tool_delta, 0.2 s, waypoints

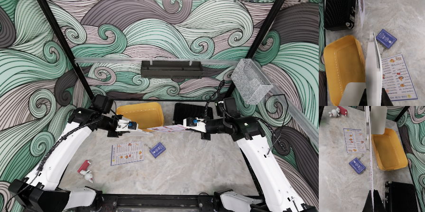R 134 515 325, -72 62 31, 7 -37 92, 0. L -153 576 355, 51 82 26, -9 36 -93, 14. Camera 852, 1 74 67, 100 -1 0

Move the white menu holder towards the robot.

R498494517499497501499 L500500500500500500486
